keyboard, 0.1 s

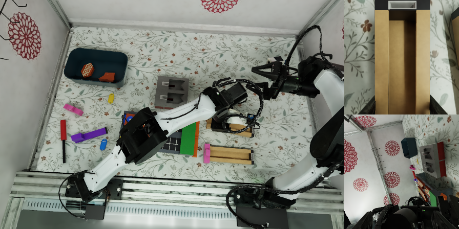R 287 593 342, -95 17 27, 10 96 -24, 75. L 227 761 230, 41 91 -8, -22 1 -97, 56. Camera 800, 2 94 34, 100 -2 0

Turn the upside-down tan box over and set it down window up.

L> x17
